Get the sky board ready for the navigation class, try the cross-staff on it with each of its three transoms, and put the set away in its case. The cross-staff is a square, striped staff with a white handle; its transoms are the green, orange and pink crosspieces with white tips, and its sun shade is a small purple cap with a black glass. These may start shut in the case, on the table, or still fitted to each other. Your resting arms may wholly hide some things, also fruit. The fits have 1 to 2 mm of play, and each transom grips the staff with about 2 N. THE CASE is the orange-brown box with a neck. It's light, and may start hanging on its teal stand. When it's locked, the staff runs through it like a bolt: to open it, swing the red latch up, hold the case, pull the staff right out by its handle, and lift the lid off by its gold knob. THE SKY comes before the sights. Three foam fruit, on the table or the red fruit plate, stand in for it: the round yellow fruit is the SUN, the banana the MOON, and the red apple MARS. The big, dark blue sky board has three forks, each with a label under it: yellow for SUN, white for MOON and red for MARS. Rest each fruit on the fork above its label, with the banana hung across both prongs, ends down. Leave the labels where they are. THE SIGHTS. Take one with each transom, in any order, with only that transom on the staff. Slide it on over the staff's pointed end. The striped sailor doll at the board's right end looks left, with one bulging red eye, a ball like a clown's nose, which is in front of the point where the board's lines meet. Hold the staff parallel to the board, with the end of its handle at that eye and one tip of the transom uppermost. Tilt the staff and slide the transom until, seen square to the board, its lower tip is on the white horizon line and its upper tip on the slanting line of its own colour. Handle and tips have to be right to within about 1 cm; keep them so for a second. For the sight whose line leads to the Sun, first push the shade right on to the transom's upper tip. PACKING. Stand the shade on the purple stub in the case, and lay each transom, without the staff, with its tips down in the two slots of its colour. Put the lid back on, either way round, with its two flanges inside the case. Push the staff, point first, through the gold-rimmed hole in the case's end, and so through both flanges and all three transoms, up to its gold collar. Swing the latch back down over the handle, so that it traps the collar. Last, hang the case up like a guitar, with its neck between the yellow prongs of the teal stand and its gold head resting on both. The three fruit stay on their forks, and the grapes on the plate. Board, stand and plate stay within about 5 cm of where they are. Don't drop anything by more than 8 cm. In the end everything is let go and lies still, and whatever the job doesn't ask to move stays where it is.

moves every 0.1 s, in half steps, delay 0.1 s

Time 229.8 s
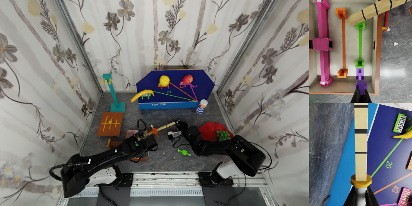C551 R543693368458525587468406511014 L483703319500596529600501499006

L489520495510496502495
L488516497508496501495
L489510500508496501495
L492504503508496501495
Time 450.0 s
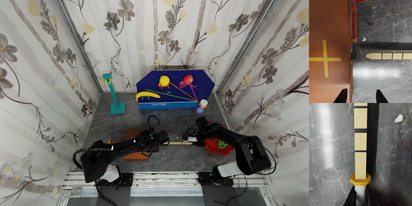C551 R573721337476597500498499600013 L500704327501596527600499501042

L496494500
L493500497
L494500498
hold
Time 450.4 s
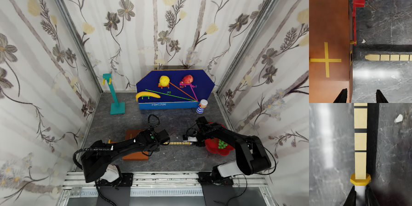C551 R573721337476597500498499600013 L499703327499596527600500502042

hold
hold
hold
R490500498
R482498497498500499490
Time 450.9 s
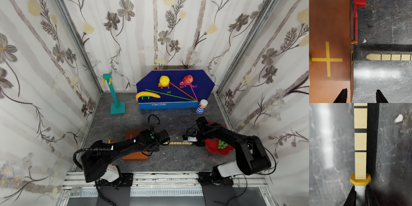C551 R573721337476597500498500600013 L499703327499596527600501502042

R478498495
R487498499
R490496504499506497490
R487494505499506497490
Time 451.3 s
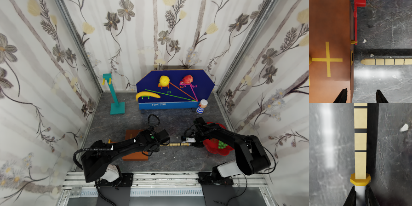C551 R570721336476597498497501600013 L499703327499596527600501502042

R482494506
R481490509
R486488514
R490488518504504500490
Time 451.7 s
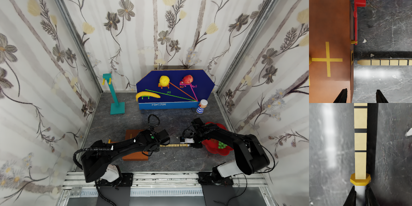C551 R568722334477597496497503600013 L499703327499596527600501502042

R494488519504504500490
R495488517
R495488517
R494488515
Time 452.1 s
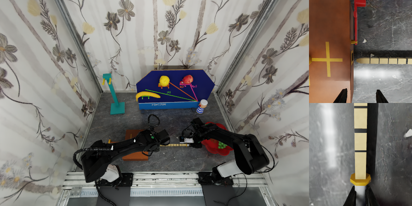C551 R568721335478597497498503600013 L499703327499596527600501502042

R495490513
R498496506
hold
hold
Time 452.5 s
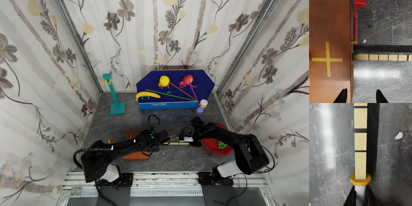C551 R567720337477597499499501600013 L499703327499596527600501502042

hold
L478492506494484498500
L454482511488468497500
L436476512483456495492
L424470511479450493492
L423472502478450491486
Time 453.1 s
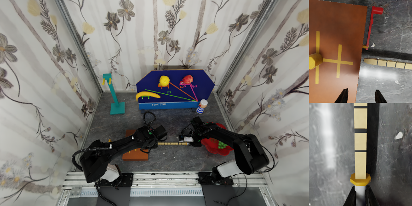C551 R567720337477597499499501600013 L494702330496597523599500516037

L423476498477450493490
L424484494477450493486
L426488495475450492490
L427494493476450490487
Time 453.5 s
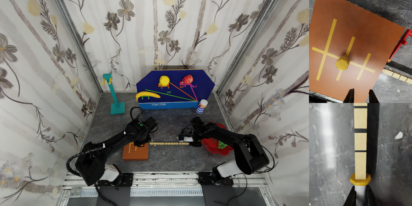C551 R567720337477597499499501600013 L480699333494599512589500545017

L431498495476452490492
L433504494478452491493
L435508494476452490500
L434516496476452490494
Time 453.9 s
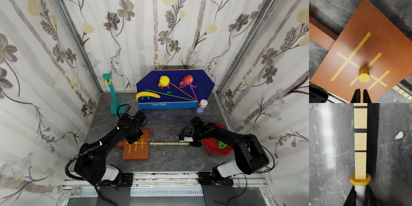C551 R567720337477597499499501600013 L469699336497600502574501567003

L437524495474452489500
L459518489480468491500
L469522487482472492500
L476526485483476493500
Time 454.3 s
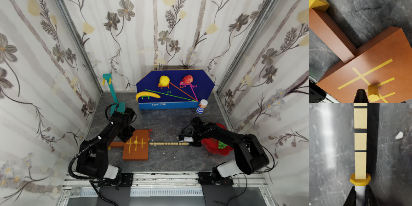C551 R567720337477597499499501600013 L460701338500600495559504580000

L476530485483476493500
L481534483487482495500
L493536480490488494500
L500536478492494494500
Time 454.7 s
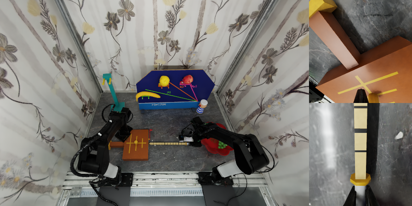C551 R567720337477597499499501600013 L457705338502600491552507585000

L500532480491494496500
L499530482493494497500
L499530482493494497500
L498532480493494497500
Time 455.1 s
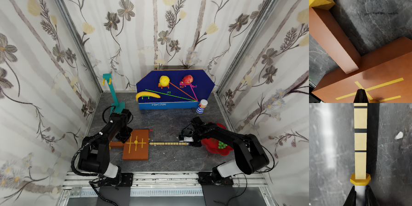C551 R567720337477597499499501600013 L457707338502600491552507585000

L498526480493494497500
L497520481493494497500
L499514482493494497500
L499514482493494497500
